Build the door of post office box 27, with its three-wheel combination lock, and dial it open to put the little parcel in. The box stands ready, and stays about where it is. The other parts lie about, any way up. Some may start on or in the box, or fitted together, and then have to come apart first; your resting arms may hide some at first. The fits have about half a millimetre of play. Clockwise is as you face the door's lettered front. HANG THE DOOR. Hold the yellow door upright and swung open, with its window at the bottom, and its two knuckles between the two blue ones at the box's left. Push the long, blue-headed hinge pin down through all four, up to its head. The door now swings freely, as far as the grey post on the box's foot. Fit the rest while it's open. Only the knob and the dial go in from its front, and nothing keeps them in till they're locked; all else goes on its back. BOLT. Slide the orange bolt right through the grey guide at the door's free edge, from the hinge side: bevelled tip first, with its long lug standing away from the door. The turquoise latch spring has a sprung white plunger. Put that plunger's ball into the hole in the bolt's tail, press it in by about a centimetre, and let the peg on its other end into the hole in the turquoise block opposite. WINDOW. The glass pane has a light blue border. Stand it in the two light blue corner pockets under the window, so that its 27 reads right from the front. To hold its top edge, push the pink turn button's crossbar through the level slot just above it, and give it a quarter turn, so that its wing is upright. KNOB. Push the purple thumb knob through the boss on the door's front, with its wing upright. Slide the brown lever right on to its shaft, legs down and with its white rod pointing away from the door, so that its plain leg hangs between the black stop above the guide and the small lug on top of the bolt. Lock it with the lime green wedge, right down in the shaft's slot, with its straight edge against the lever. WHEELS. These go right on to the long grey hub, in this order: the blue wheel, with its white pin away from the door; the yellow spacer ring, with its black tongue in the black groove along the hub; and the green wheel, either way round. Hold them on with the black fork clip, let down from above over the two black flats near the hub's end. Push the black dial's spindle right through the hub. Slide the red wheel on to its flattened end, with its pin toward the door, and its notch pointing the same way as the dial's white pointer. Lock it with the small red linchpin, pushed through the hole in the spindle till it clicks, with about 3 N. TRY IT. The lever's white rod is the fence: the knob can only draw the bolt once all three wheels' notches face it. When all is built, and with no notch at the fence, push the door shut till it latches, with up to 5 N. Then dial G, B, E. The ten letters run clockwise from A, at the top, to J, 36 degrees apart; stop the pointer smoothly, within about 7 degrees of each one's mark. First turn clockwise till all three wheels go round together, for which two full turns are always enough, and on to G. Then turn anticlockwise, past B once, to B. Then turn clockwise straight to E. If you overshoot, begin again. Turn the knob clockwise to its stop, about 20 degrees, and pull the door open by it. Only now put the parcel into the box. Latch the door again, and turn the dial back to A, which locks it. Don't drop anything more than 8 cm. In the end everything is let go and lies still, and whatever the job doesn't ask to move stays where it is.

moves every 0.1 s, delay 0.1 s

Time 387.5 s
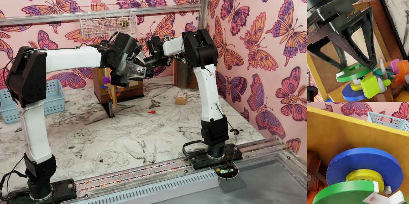C531 R467626525407525474468474591071 L472613502502553585481583448082

R495500502
R495500502
R495500501
R496500501
R497501500
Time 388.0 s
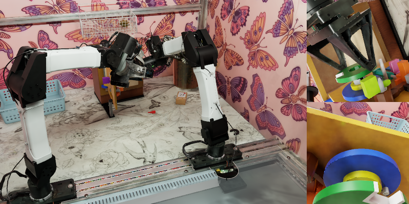C531 R466626526407526475468474591071 L472613502502553585481583448082

hold
hold
hold
hold
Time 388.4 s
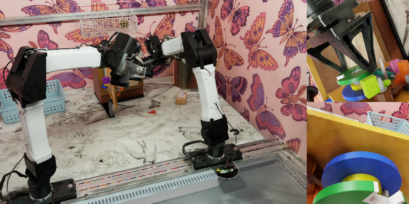C531 R465626525407526474467474591071 L472613502502553585481583448082

R499500500
R497500499499499499490
R494500498
R493500498
R495500498
R495500499500500499490
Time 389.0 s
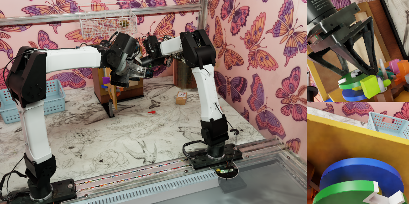C531 R463626525408527473466475591071 L472613502502553585481583448082

R494500498
R495500499
R497500500
hold
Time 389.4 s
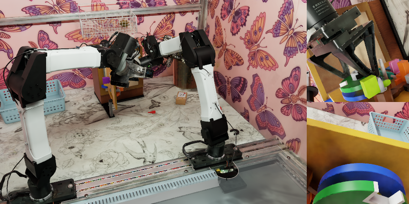C531 R462626524408527473466475591071 L472613502502553585481583448082

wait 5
R500501501
R501501502500500499490
R501501502500500499514
R501501502501500499510
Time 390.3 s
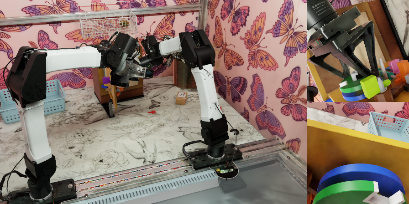C531 R462626524408527472466477591071 L472613502502553585481583448082

R501501502502501500509
R503502502
R505502503
R505503502
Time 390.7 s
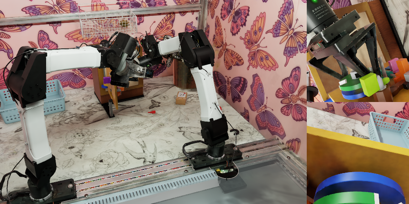C531 R461625525408528472465475590081 L472613502502553585481583448082

R504503500
R503502499
R504498500
R505495501500500501500
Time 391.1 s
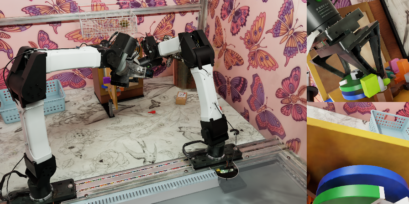C531 R461627524408528472465476591081 L472613502502553585481583448082

R510492503
R515491503
R523489503
R528485503498500502500
